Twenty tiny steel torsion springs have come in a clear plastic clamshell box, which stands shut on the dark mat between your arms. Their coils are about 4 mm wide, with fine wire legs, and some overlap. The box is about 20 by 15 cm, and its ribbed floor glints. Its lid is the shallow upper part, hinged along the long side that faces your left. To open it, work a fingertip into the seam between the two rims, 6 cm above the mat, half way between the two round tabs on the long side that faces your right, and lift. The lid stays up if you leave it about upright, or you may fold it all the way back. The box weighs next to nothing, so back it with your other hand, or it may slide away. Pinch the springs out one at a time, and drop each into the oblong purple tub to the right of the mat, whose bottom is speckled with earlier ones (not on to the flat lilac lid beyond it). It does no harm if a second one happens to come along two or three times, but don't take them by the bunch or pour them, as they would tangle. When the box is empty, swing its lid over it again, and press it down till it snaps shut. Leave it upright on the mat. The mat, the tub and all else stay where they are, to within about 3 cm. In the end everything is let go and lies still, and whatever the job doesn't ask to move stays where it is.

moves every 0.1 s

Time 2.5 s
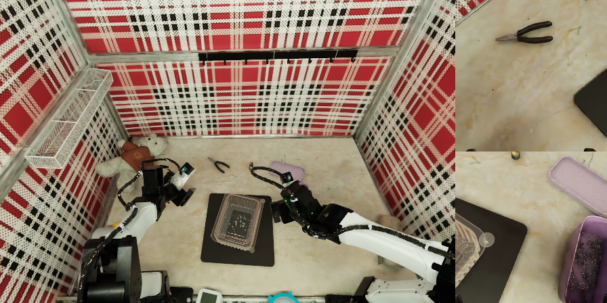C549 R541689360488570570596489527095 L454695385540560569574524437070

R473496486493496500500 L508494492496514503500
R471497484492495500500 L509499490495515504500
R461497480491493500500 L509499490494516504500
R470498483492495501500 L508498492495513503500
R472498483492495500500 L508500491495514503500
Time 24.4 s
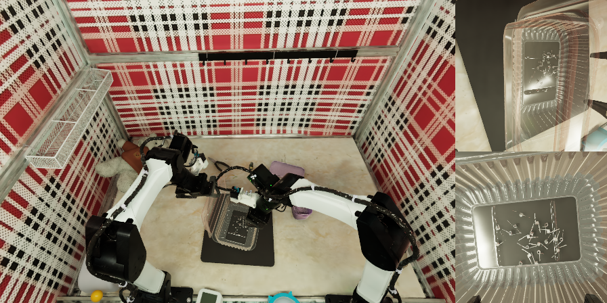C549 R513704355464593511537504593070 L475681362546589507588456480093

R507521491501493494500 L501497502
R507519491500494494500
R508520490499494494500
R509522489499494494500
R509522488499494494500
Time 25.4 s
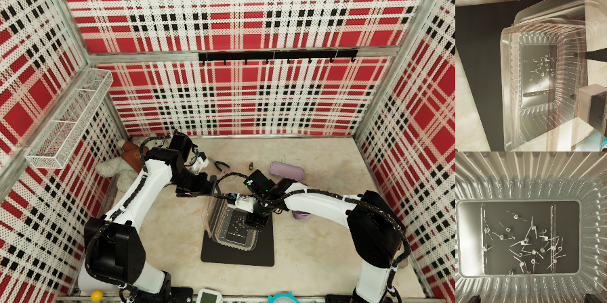C549 R512709356466593514530496595070 L475680362546588509587456478093

R510512488496498496500
R510512487496498496500
R509509489496498496500
R505505492497499498500
R503502495
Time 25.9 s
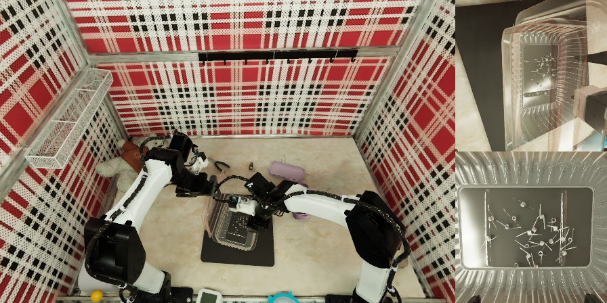C549 R514712353469594512529498596070 L475680362546588509588457478093

R502501496
R501500497
R500500498
hold
hold
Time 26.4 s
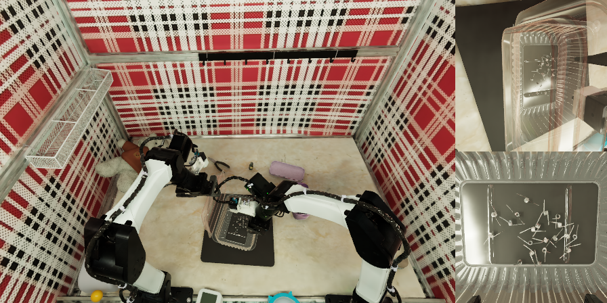C549 R514712353470595510529499596070 L475680362546588509588457478093

hold
L494503501500499496500
L488506502500499492500
L481511503500498486500
L476511505502498482500
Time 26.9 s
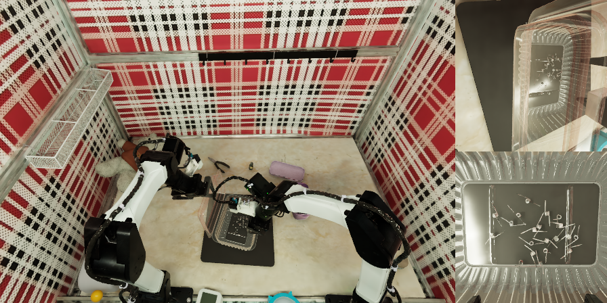C549 R514712352469595510529499596070 L470684363550586509586451484093

L477512506504499478500
L481512507506500476500
L484516507506501475492
L486520508505501475492
L488523507505500475486
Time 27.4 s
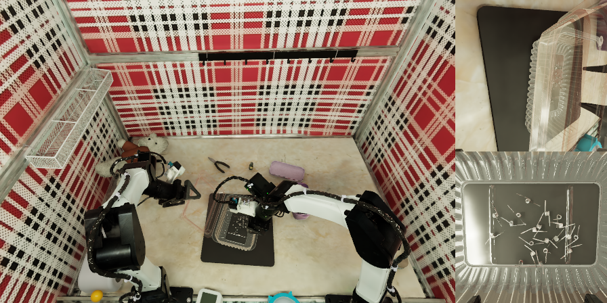C549 R514712352469595510529499596070 L459693365569571513572432490084

L489525507505500475490
L492526506505499476480
L494526506506499477485
L498515504506500483492
L501512503506500485485
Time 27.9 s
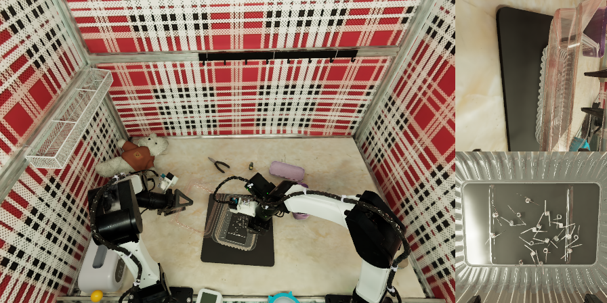C549 R514712352469595510529499596070 L455706367583554514556417493059

L502510503506499487485
L502513502503498487492
L501513501502498488500
L501509501502498490500
L501506501502498491500
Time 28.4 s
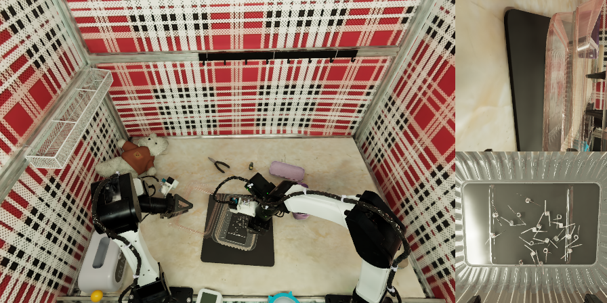C549 R514712352469595510529499596070 L455712368587547515548413491048

L502504500502498492500
L502504500501498492500
L502505499501498492500
L501505499500498492500
L501503498500497493500
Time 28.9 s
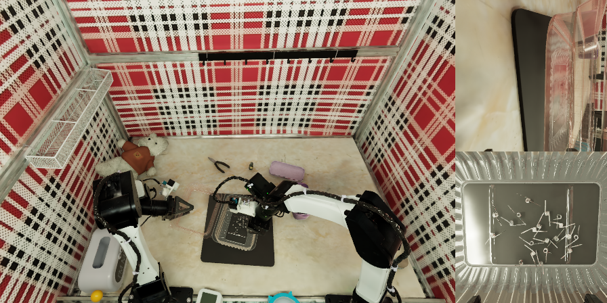C549 R514712352469595510529499596070 L456716368589544515546411491048

L501500498500497493500
L501497499500498494500
L500496500500498494500
L500496499500498494500
L500496500500498494500
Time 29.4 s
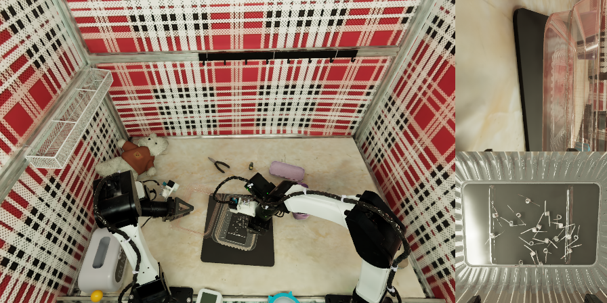C549 R514712352469595510529499596070 L456716368589542517544411490048

L501496499499498495500
L502496499499499497500
L501497498
L501499498
L501499498
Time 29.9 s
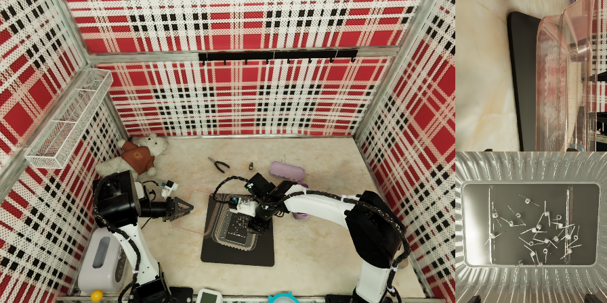C549 R514712352469595510529499596070 L456715368590539518541409491048

hold
hold
R494490501500501499460
R489481502500503499460
R486478502499510497467
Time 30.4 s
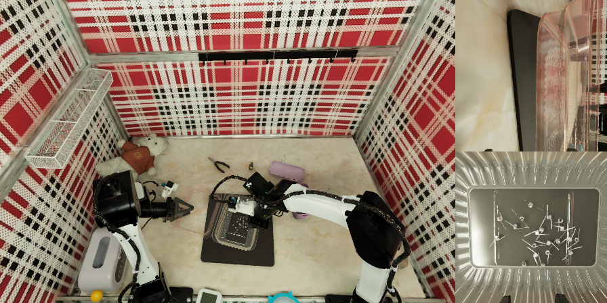C549 R512709352469594510529499596028 L456715367591539518541409492048

R487481502498516495487
R494493500495522492493
R500501498493525490500
R502503498493527490500
R502501499494528490500
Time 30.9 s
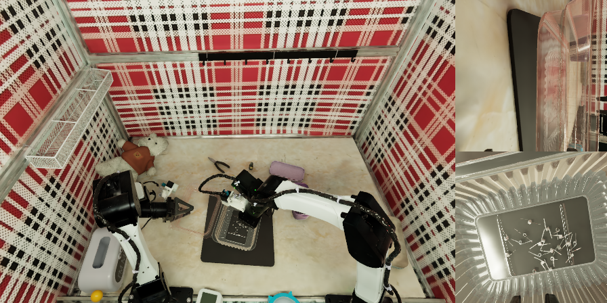C549 R507705351477596512550501586018 L456715367591539517540409492048

R500499500495528491500
R500498500495529491500
R501499500495529490500
R502499499495529490500
R502506497496526490500
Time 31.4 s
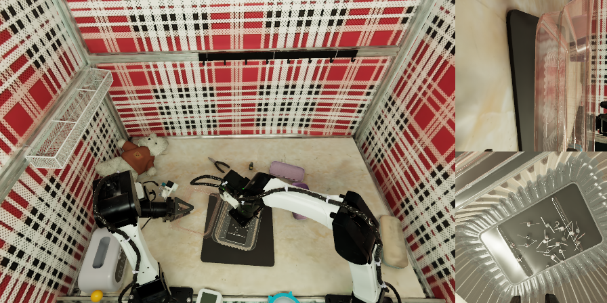C549 R504703350487598512574502567018 L456715367590539518541409492048

R502512495496522491500
R503514495497517492500
R503513497499511494500
R502510500500507496500
R501509501501505497500
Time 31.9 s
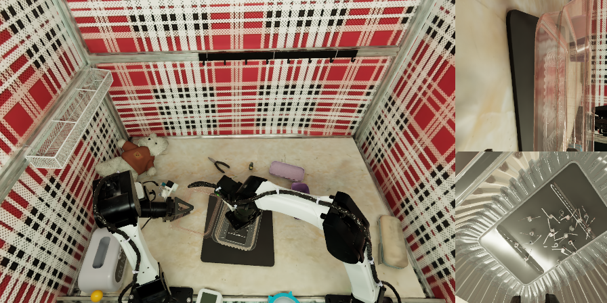C549 R503706348493599509583500555018 L456715367590539518541409492048

R502512500501504496500
R502514499501503496500
R502517499501502496500
R503515500500502496500
R503512502501502496500
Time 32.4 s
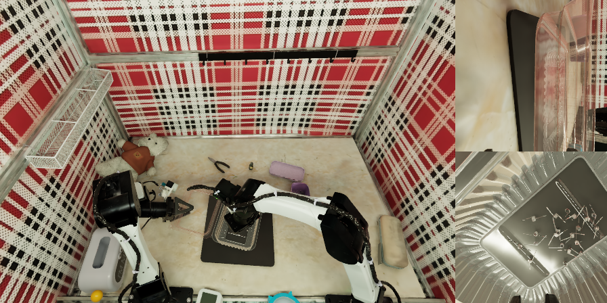C549 R502708347494599509585500553018 L456715367590539518541409492048

R503509502501502496500
R504508502501502497500
R504508502501501497500
R504508502501501496500
R503506502501501497500
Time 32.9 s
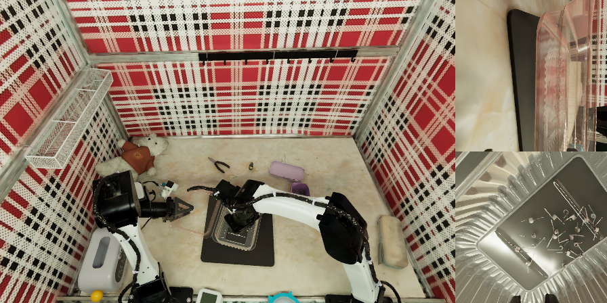C549 R503710347495599510585499553018 L456715367590539518541409492048

R502505502
hold
hold
hold
hold
R499509498499503500500
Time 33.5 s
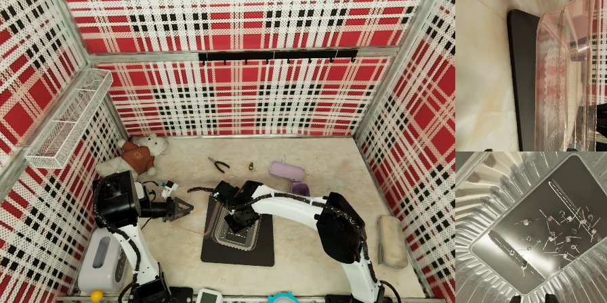C549 R503711347497599511585497552018 L456715367590539518541409492048

R499518496499506500500
R499518496499506500500
R500521495499506500500
R498519497500506501500
R497517498501506501500
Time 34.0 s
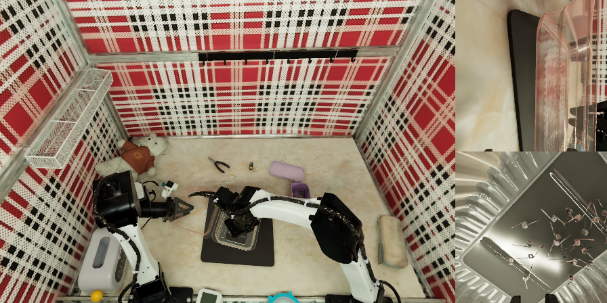C549 R503717346498600510588497547018 L456715367590539518541409492048

R497516499501505501500
R498512499501503501500
R499511500
R499510501
R499512500
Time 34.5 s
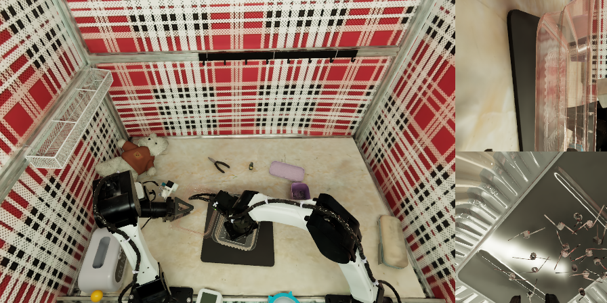C549 R502721345498599511590497543018 L456715367590539518541409492048

R500513500
R501511499
R501508499
R500504500
R501504499
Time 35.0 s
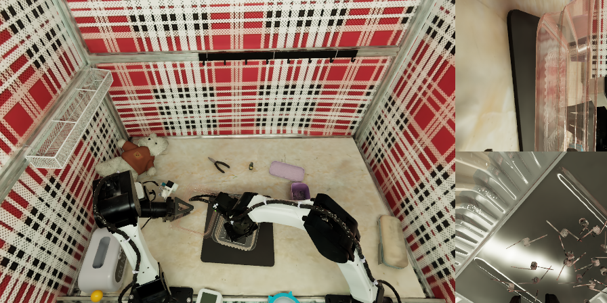C549 R502723345498599511590497543018 L456715367590539518541409492048

R501504499
R501504499
R501504499
R501504499
R501504499
R501504499
R501504499
R501504499
R501504499
R501504499
R501504499499501499495
R501504499499501499495
R502504499499501499495
R503504499499500499495
R503504499499500499495
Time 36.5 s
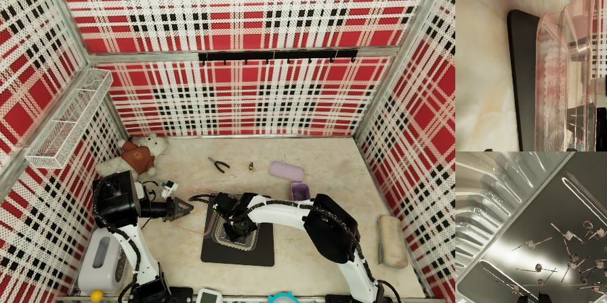C549 R502723345497599512590498543009 L456715367590539518541409492048

R504504499499500498495
R505504499499500498495
R505504499
R504504499
R504504498
R504498499499500498509
R504492499
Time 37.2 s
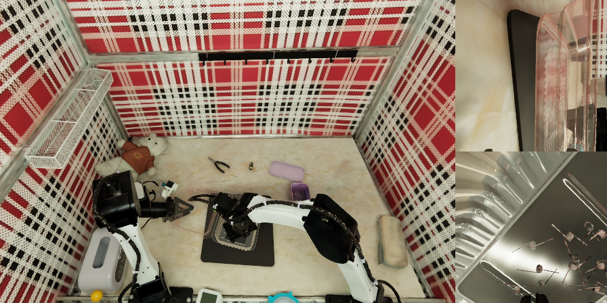C549 R501723346496599512590498543005 L456715367590539518541409492048

R503484499
R503476499
R503467501
R498459506
R493456511502500504500
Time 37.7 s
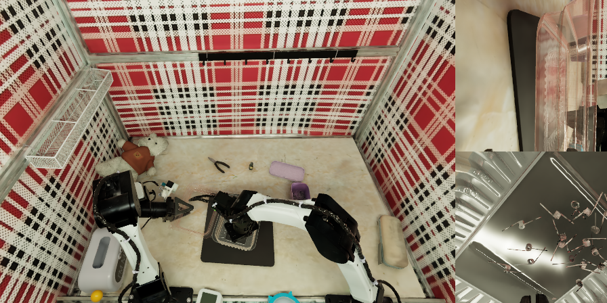C549 R504720344501600509590495543005 L456715367590539518541409492048

R492457514502500504500
R495465512502500504500
R495471510502499504500
R497478506502499503500
R495479505502498504500
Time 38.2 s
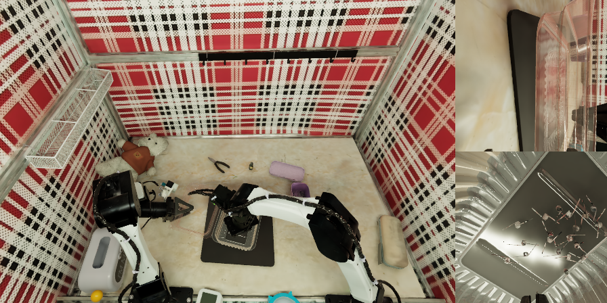C549 R504715346502600508591495541005 L456715367590539518541409492048

R493479506503498505500
R493479506503498505500
R493480506503499505500
R494482505502500504500
R496485503502500503500
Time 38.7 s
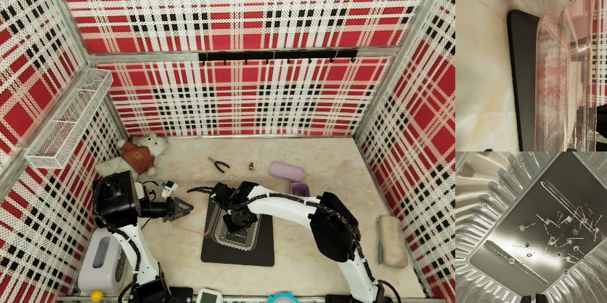C549 R502713347500600509590496542005 L456715367590539518541409492048

R498488501
R499492500
R500497500
hold
hold
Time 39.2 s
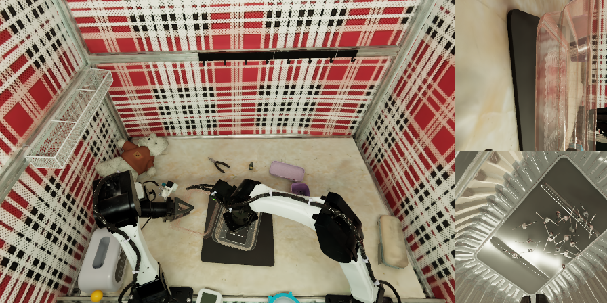C549 R502710348498599511590497543005 L456715367590539518541409492048

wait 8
R503491502500499500500
R507481504500498501500
R518468510501495501500
R528456516502493502500
R535463520502491503500
R539477520502490503500
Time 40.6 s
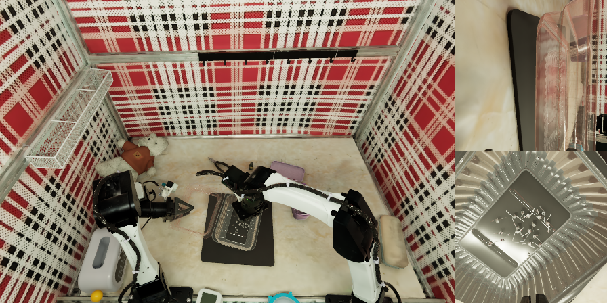C549 R511698354495599514589498546005 L456715367590539518541409492048

R539495516500489501500
R539507513499489499500
R535509516500488501500
R532506517501488503500
R532502519502489504500
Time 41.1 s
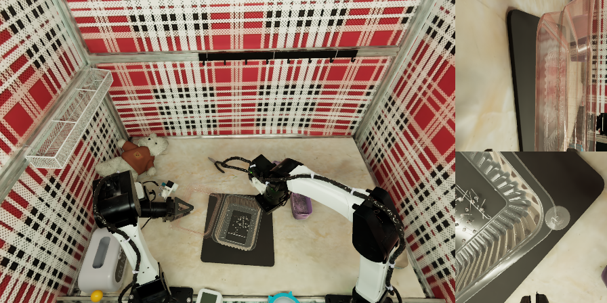C549 R528700360497599513585496553005 L456715367590539518541409492048

R531500520502488504500
R530501518502488504500
R530503518501488504500
R531504518501488504500
R530503517501488504500
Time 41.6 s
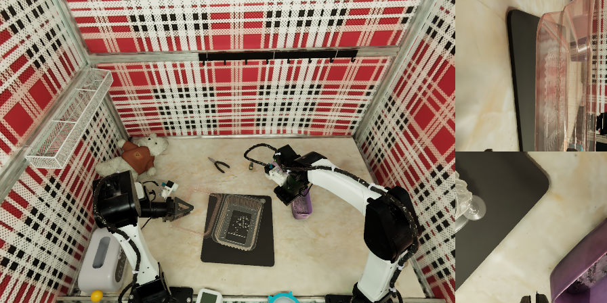C549 R546700369493599515579497561005 L456715367590539518541409492048

R531504517501487504500
R531503517501487504500
R529503516502487504500
R524511513501488504500
R517517509501488504500
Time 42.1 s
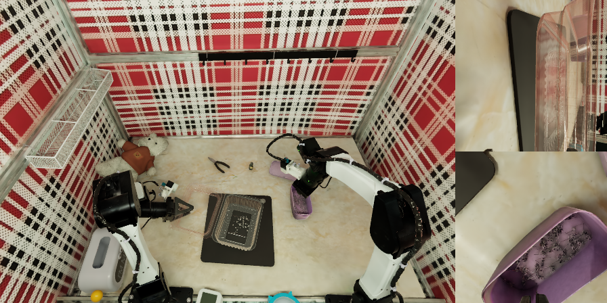C549 R561701377490598516573497568005 L456715367590539518541409492048

R511521506500489504500
R507521505500491504500
R503519504499493503500
R500521502498494503500
R498523500497495503500
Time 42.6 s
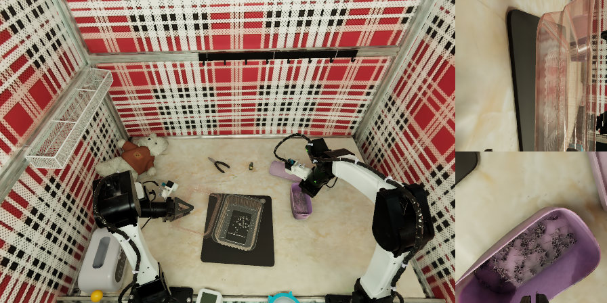C549 R565704379487597519568495574005 L456715367590539518541409492048

R497525498496496503500
R497525497496497503500
R497524497497497503500
R497523497497498503500
R497521497497498502500
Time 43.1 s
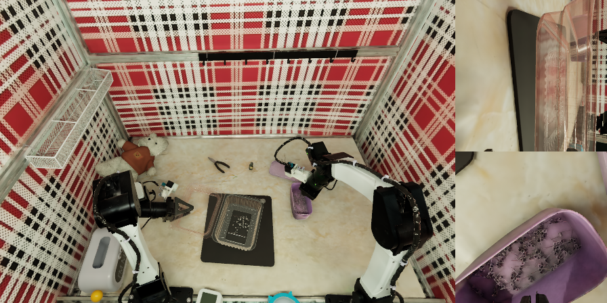C549 R566708379486597519566495575005 L456715367590539518541409492048

R497518498496499502500
R497516497496499502500
R497515496496499502500
R497514496496499502500
R497514496496499502500
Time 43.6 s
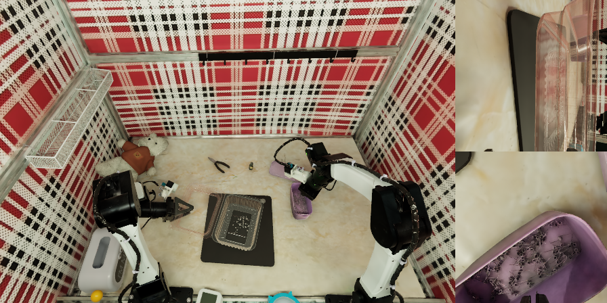C549 R566710380486597518565495576005 L456715367590539518541409492048

R498512495496499502500
R498508496497500502500
R499503498
hold
hold
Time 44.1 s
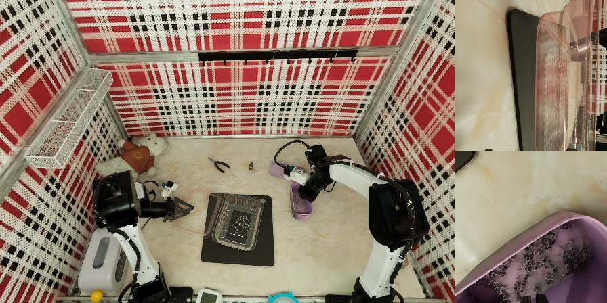C549 R565712379483597515565499576005 L456715367590539518541409492048

hold
hold
R500500500500500499514
R500500500500500500513
R500500500500500500507
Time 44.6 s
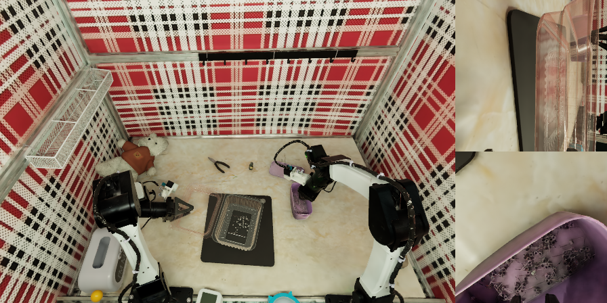C549 R565712379483597515565499576018 L456715367590539518541409492048

hold
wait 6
R497489499499503499500
R495478497499506499500
R483470494499513499500
R473464493499519499500
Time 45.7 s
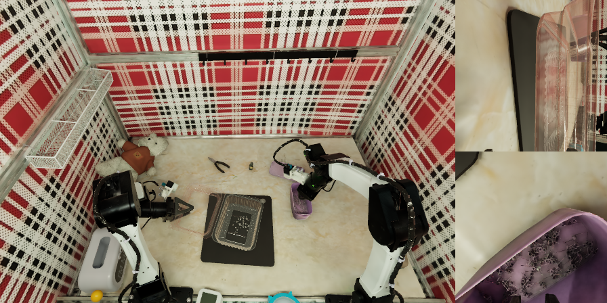C549 R564711378484598513568501573018 L456715367590539518541409492048

R462469490500523499500
R459474489501527499500
R473480493502523499500
R474482494502524499500
R471482496502526499500
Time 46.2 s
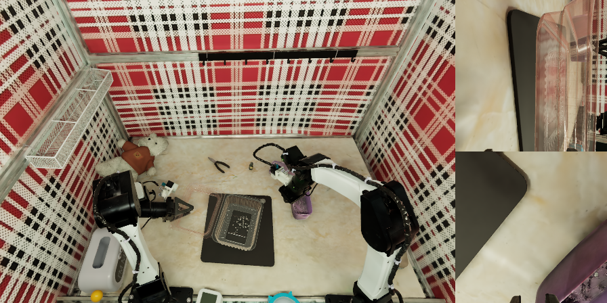C549 R548707372490599512584502554018 L456715367590539518541409492048

R477482500503522499500
R469486496502522499500
R468493493500524498500
R476496495500521497500
R472495493500522497500
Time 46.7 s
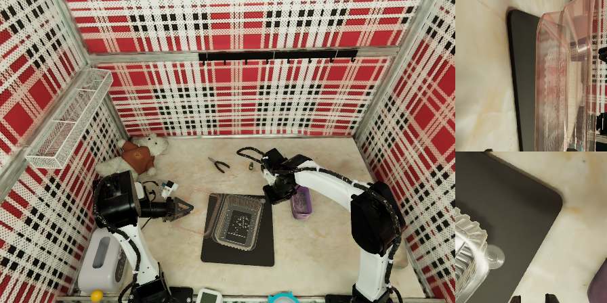C549 R535705370493599514593502537018 L456715367590539518541409492048

R470493493500525498500
R476492497501521498500
R472493494501522498500
R470494492500524497500
R477494495501520497500
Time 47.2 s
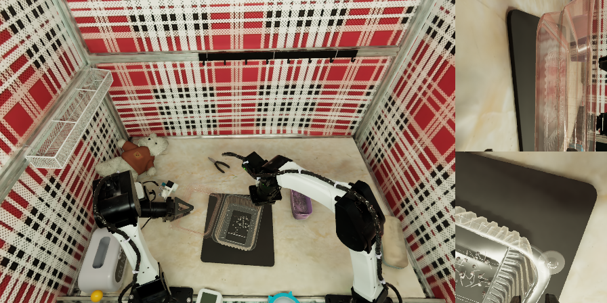C549 R521704367497599513599501513018 L456715367590539518541409492048

R473495492500521497500
R472495490500524497500
R478494495501521497500
R474495491501521497500
R476495489500522496500
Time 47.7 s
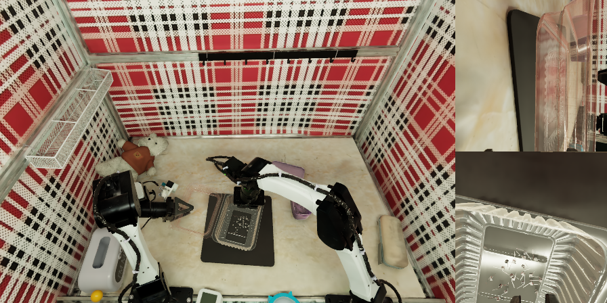C549 R508704364500599511600501491018 L456715367590539518541409492048

R479494493501520496500
R483500490500517496500
R490504489500515495500
R492506491501513495500
R492505493502510496500
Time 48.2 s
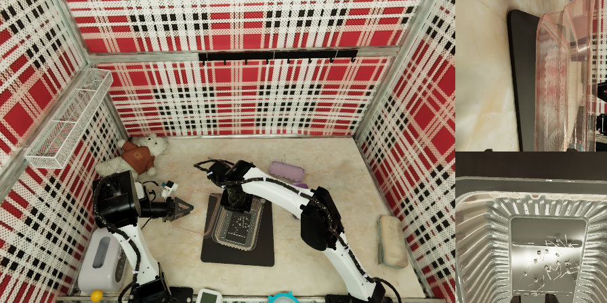C549 R499707361503600508597499474018 L456715367590539518541409492048

R495504495502507496500
R497503497503505497500
R499503499503504497500
R499503499503503497500
R499506498503502497500
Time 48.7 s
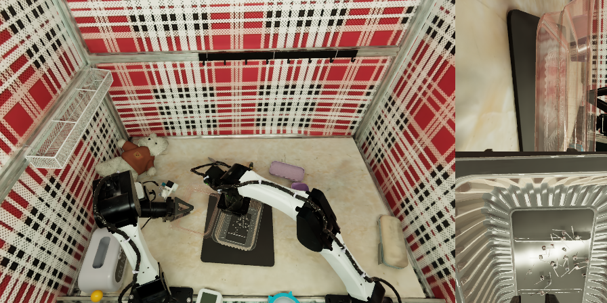C549 R498709359504600507595498469018 L456715367590539518541409492048

R498508498503501497500
R499507499504501498500
R500505499503501497500
R501503500503501497500
R500499502504501498500
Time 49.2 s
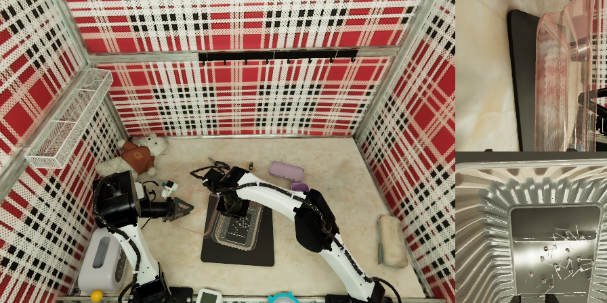C549 R497711358505600507595497469018 L456715367590539518541409492048

R500499502504501498500
R501499502504501498500
R501499501503501498500
hold
hold
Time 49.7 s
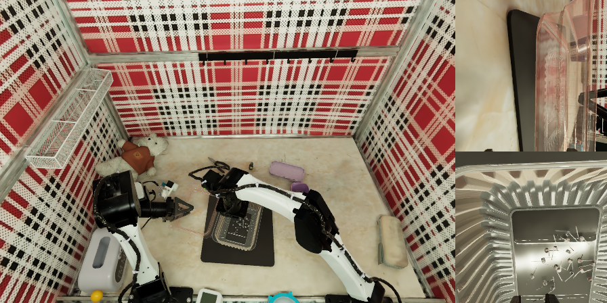C549 R497711358506599510595497468018 L456715367590539518541409492048

hold
hold
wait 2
R500509497499501500500
R499517495499502500500
R499518494
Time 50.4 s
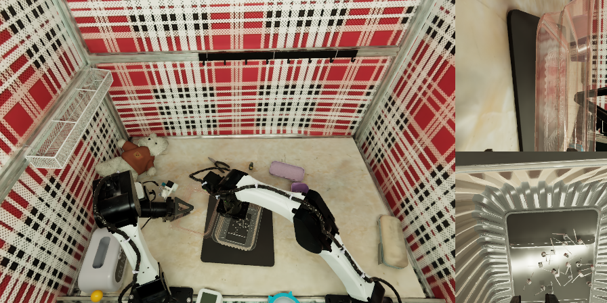C549 R498714358508599509594495467018 L456715367590539518541409492048

R497518495500502501500
R495516496501502502500
R495516497501503501500
R496514498
R496510500
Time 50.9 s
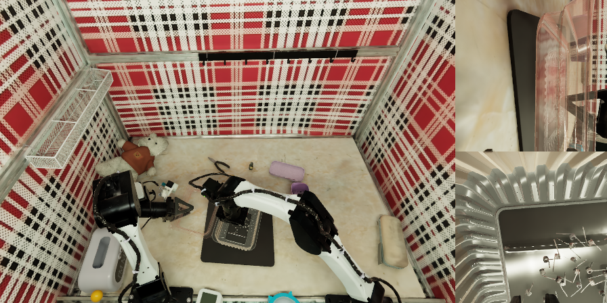C549 R497719356508599509593496464018 L456715367590539518541409492048

R498512500
R499513500
R500514499
R500515499
R499512499
